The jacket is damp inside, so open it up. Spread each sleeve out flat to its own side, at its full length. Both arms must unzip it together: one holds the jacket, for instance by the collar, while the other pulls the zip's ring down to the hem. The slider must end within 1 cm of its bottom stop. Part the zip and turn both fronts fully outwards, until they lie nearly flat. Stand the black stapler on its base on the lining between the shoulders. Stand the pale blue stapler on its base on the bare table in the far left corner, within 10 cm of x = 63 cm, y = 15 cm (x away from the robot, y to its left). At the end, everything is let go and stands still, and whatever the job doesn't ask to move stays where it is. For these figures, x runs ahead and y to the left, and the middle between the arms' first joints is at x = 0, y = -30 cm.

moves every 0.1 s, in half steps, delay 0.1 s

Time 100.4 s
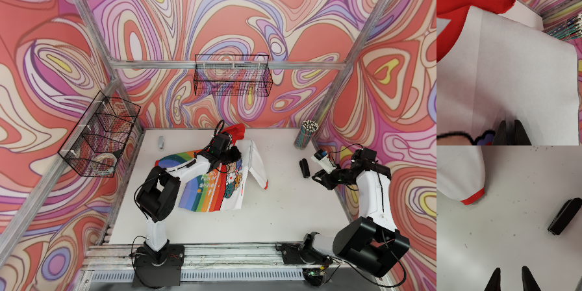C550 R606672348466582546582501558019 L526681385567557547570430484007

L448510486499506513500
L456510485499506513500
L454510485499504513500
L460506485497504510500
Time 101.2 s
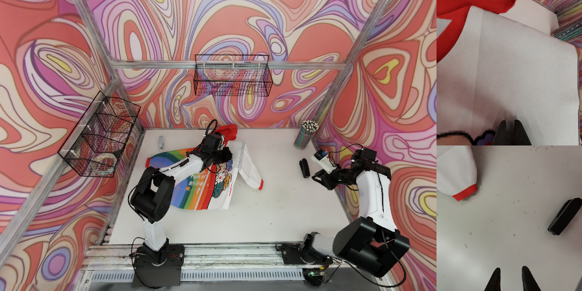C550 R606672348466582546582501558019 L517684386563562547576437481007

L463504488497502510500
L465506487497502510500
L471502485497500508500
L477500483496500506500
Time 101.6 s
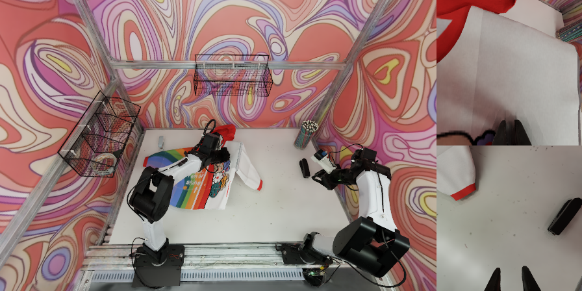C550 R606672348466582546582501558019 L514685387561564547578440481007

L481498484
L481498484
L482498486
L482498486
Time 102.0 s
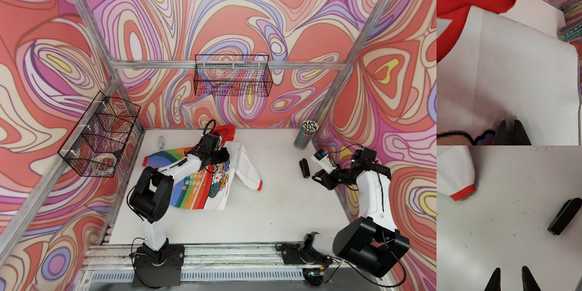C550 R606672348466582546582501558019 L513685386561564547578441480007

L483496489
L488500492
L494504496
L499506496
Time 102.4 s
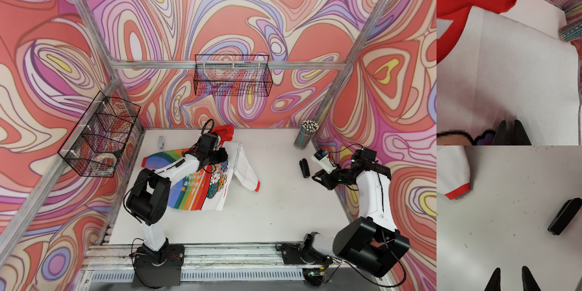C550 R606672348466582546582501558019 L511684385560565547579441481007

L499504498
hold
hold
hold
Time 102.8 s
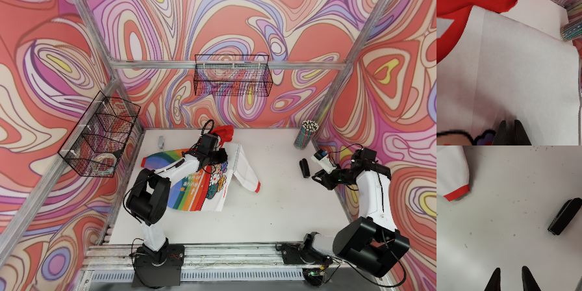C550 R606672348466582546582501558019 L511685384559566546579442482007

hold
L511518500502498510500
L521536499503496520500
L531552497505494530500
L541564495503494537500
L542570499502492540500
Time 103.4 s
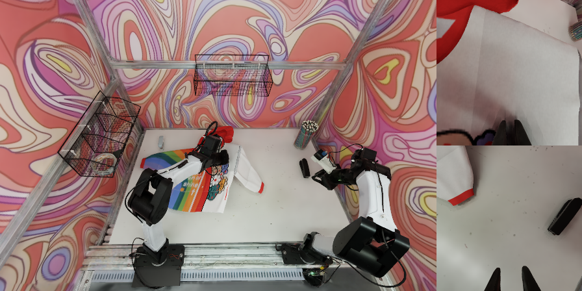C550 R606672348466582546582501558019 L513688383553570548584449483007

L539564507505490541500
L541564506507488542500
L544568505507490542500
L543568501507490540500
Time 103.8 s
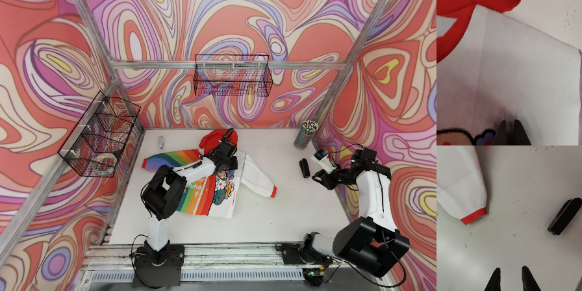C550 R606672348466582546582501558019 L520698382537578550593466483007

L537564501505490537500
L527552503503490531500
L517536504504490522500
L514530503503490518500
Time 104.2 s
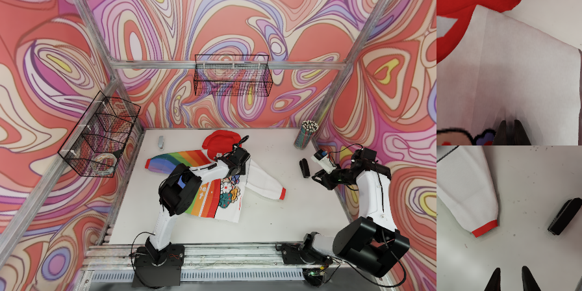C550 R606672348466582546582501558019 L526706382524582552597482484007

L513530501502492516500
L517532500502492516500
L518534497501494515500
L518534496501494515500
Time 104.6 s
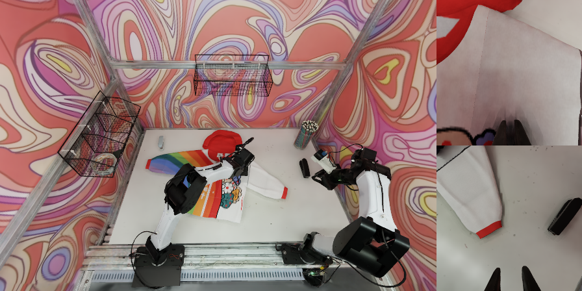C550 R606672348466582546582501558019 L528708382517583554598489486007

L516532496501494513500
L516530496501494513500
L516530496501494513500
L511524496500496511500
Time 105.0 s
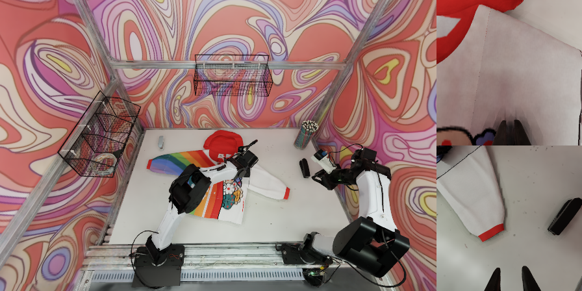C550 R606672348466582546582501558019 L530710382513583554599493486007

L509522495499496509500
L505520496500496506500
L506518498500496504500
L506518498
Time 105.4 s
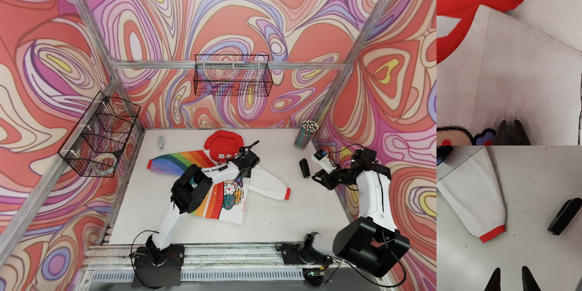C550 R606672348466582546582501558019 L530711382511583554599495487007

L506520498
L505518496
L503512497
L502502499
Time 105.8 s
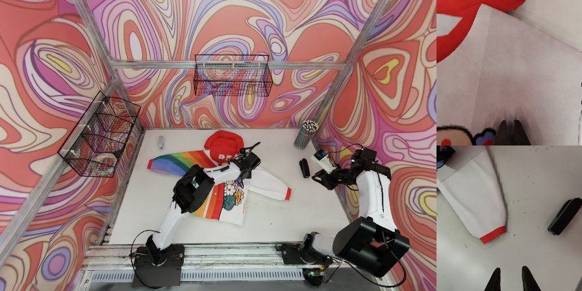C550 R606672348466582546582501558019 L531713381509584554599497488007

L501496502
L501496502
hold
hold
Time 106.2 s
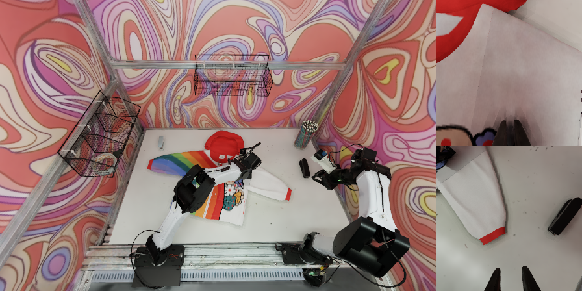C550 R606672348466582546582501558019 L531713381508584554599497489007

R500500500500500500517 L505508507500494500500
R500500500500500500517 L508518514500486500500
R500500500500500500509 L507518512500488500518
L501516504499492503518
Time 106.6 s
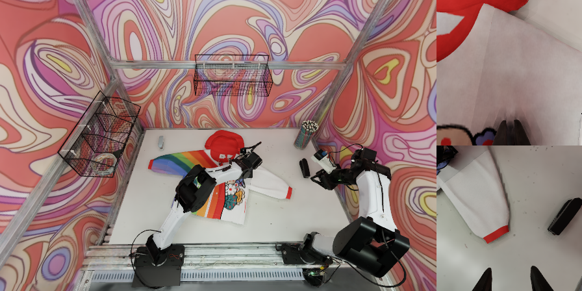C550 R606672348466582546582501558035 L532714383507583555600497492010

L494508496499496503511
L497504497
L498504494
L498506494
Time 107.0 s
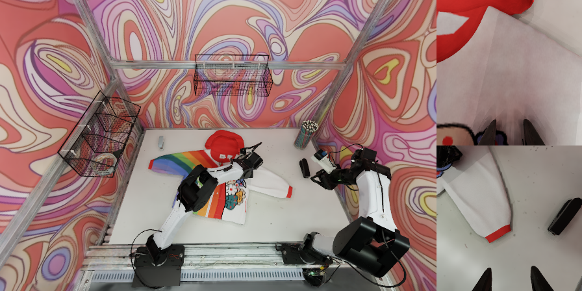C550 R606672348466582546582501558035 L532715383505583555600497494024

L497476497
L494446500
L493416503
R472504506498504501500 L477418519501502497505
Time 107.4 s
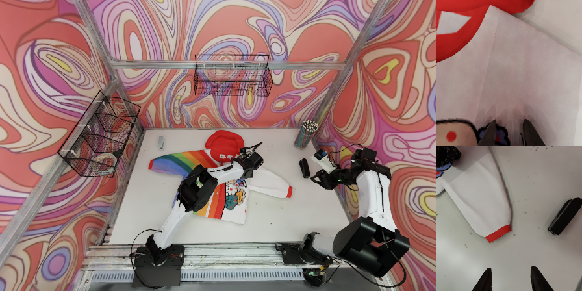C550 R606672348466582546582501558035 L532713383504584554600499495024

R442510511499510503500 L457430533500504496505
R420516515497514503500 L440440546500508496500
R447512513498518501500 L447452541500508496500
R458510520498524501500 L445466542500510496506
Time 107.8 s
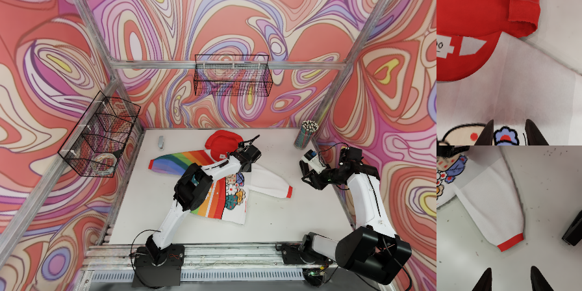C550 R596673349464582544580503560035 L529707386505584554600498494028

R456514525498528501500 L450474542500514494506
R437518526496526501500 L444474551501516491500
R455512523498524501500 L454468547503514490500
R459510528501528502500 L451462553505514490506
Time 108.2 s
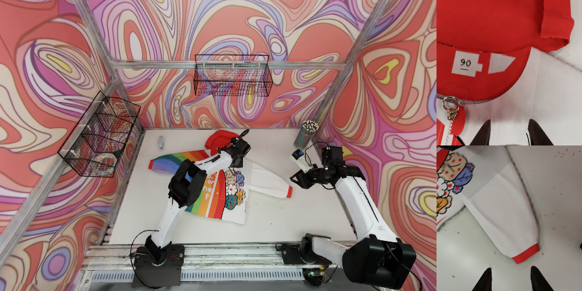C550 R585676350465583544583506556035 L520707393505585552600499492034

R456512530503530501500 L456460553506516487506
R437514530501528502500 L451462557506518487500
R455508528503526501500 L458462548507516489500
R457508533503530501500 L454464549507516489506
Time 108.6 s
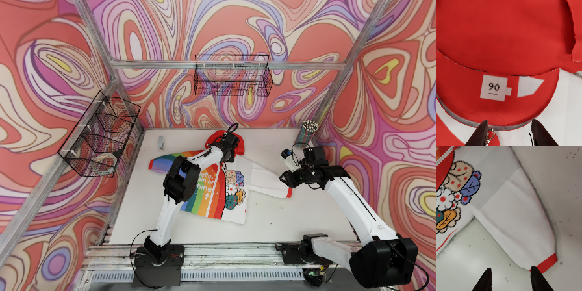C550 R573678352467584544586508550035 L509707403508586551599497490039

R451514535502530499500 L457464550507518489506
R434518536500528500500 L450464560507518489500
R453512533503526501500 L458464554508516488500
R457504538505528502500 L458466559508516488506
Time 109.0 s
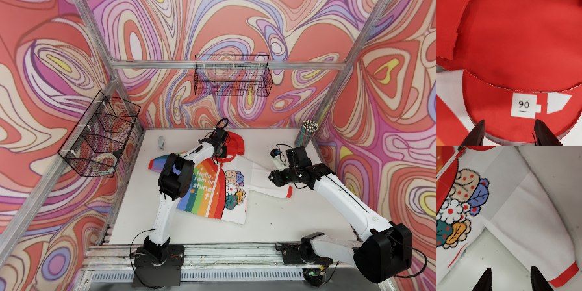C550 R562681354470585543589509544035 L499706410512586550599495486045

R448498543508528503500 L459480556505518492506
R432500545508528503500 L454486564505520490500
R443492543510524505500 L459496550502516493500
R444488545512526504500 L452504544498516494506
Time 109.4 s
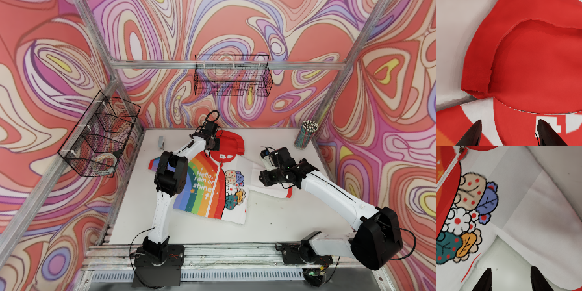C550 R552685355474587542592510537035 L491702419516583553598492483050

R439486547511528507500 L452504544498518494506
R425492550510528505500 L450500553500520494500
R439492542510522505500 L454500543500516494500
R441494542510524505500 L472502521498514494500
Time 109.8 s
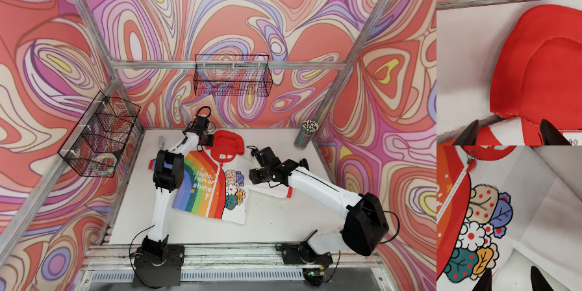C550 R541687358476587543595511530035 L483703428520583552597490479056

R437492543509526507500 L496504501497512497500
R421494547509526507500 L509500496499512496500
R438494539508522505500 L513498499500510496500
R441496537508522505500 L511498500500510496500
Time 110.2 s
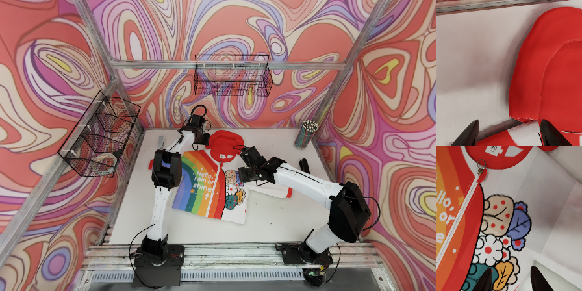C550 R530689361478587544597513523035 L479703429520584551597490478056

R438496539508524505500 L511498502500508496500
R425498539508524503500 L510498503500506496500
R441502531507520502500 L505500502
R455504528504520500500
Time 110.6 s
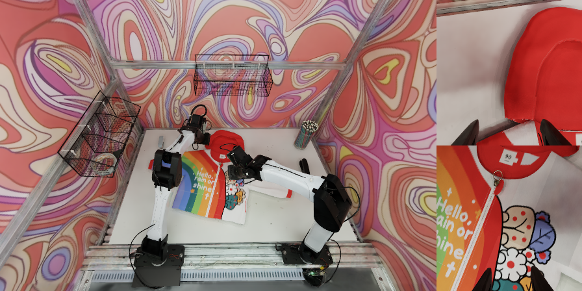C550 R520689364479587545597515517035 L480703429523584550596489475056

R468502527504520500500
R468500529506520500500
R470502522506516500500
R477502517506514498500
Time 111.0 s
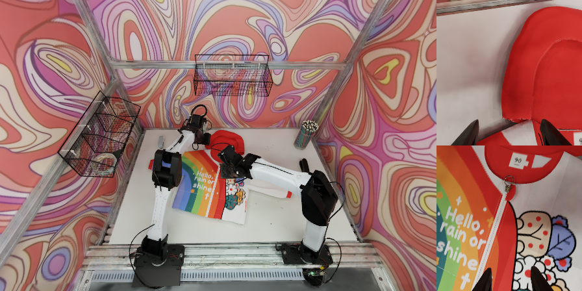C550 R511691366480587546598517510035 L481703429524583550596488474056

R482500520506512498500
R486500520506512498500
R486500520506510498500
R486502518506510498500
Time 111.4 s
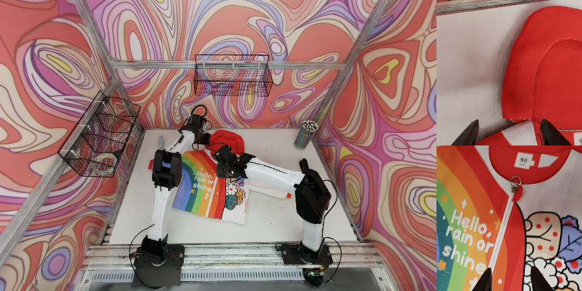C550 R508691367481587546598517507035 L481703429524584549596488474056

R486502518505510496500
R489502517507508495500
R495500515507508495500
R503500514507506495500
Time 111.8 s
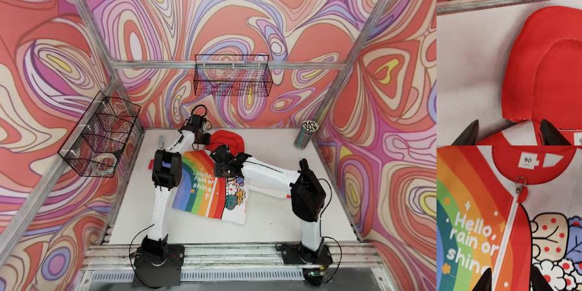C550 R505692368482587546598517506035 L481703429524584549596488474056

R503498514507506497500
R502498516507506497500
R502498516507506497500
R501498515506506498500
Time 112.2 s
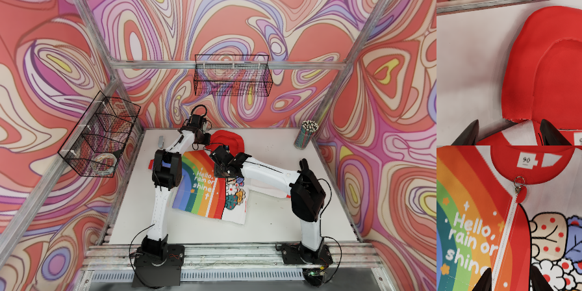C550 R505692368483587547598517505035 L481703429524584549596488474056

R500498511506504498500
R498498507
R499498503
R496498501
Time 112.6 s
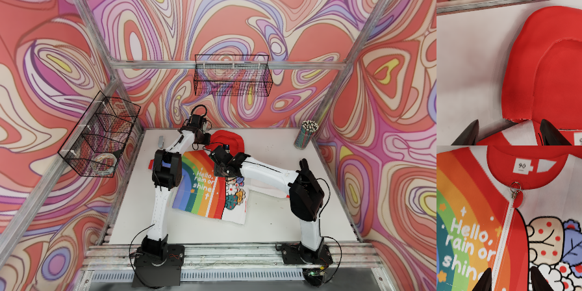C550 R506692369486586549599515503035 L480703429524584549596488474056

R496498500
R496500500
hold
hold
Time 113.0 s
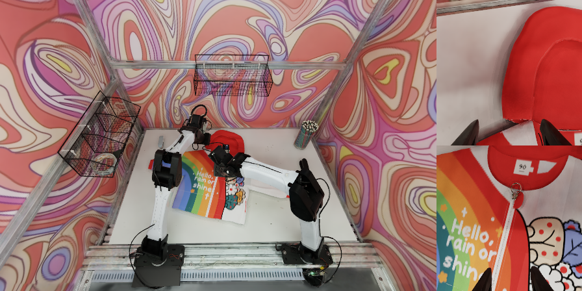C550 R506692369485586549599515503035 L480703429524583550596488474056

hold
hold
R497512527500506504500 L516520513500506500500
R495526553499514509500 L532540528500512500500
R495532566499516509500 L538552533500516500500
